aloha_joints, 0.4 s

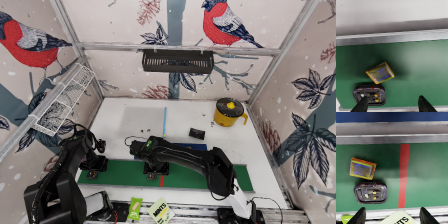R joints 68 127 111 -78 0 68, 160 79 78, -3 -5 -100, -2 -100 5, 64. L joints 23 73 44 -61 0 26, 170 377 67, -2 0 -100, -6 -100 0, 63. Camera -82 29 809, 66 2 -75, 4 -100 1
[0.407, 1.275, 0.770, -1.070, 0.008, 0.461, 0.69, 1.183, 2.224, 1.939, -1.353, 0.005, 1.190, 0.69]

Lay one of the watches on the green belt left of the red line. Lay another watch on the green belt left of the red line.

[0.085, 1.294, 0.811, -1.083, 0.012, 0.074, 0.70, 1.055, 1.996, 1.673, -1.262, 0.018, 1.053, 0.70]
